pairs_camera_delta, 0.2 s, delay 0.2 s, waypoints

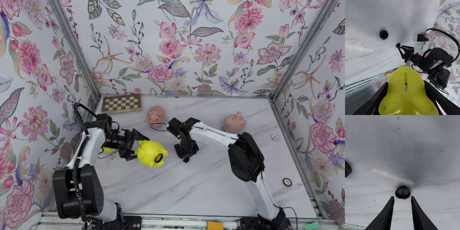R 65 205 931, 2 64 77, 93 -29 22, 34. L -124 135 795, 84 25 49, 38 -90 -20, 73. Camera 884, -1 -64 -77

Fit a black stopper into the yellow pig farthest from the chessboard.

R: position x=+1 y=+3 z=+2 rotation rx=-0.2 ry=-0.2 rz=+0.2 grip=-21 | L: position x=-1 y=+0 z=+0 rotation rx=-0.2 ry=-0.2 rz=-0.2 grip=-38
